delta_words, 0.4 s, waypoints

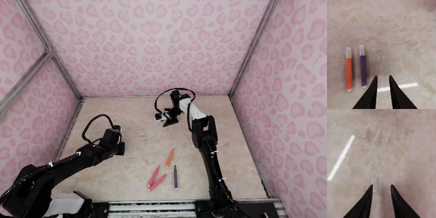R -3 832 584, -55 83 -5, -36 -18 91, 39. L -248 813 414, 8 82 56, 99 -2 -10, 27. Camera 881, 0 77 64, 100 1 0

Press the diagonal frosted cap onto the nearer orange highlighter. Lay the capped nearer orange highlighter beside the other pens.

R right 1 down 10 near 13 tipnear 5 tipleft 1 open 1 L right 124 down 2 near 36 tipnear 1 cw 7 tipleft 2 open 6
